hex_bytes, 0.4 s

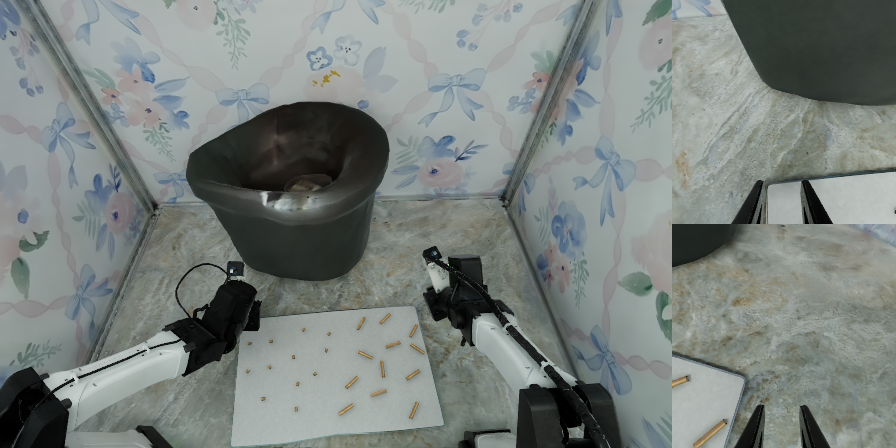R 205 773 461, -9 74 66, 93 -18 32, 25. L -247 761 440, -5 63 78, 100 9 0, 26. Camera 876, -3 75 66, 100 4 0

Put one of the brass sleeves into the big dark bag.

72369C767965592606BBD770AA877D7475538A9BAD
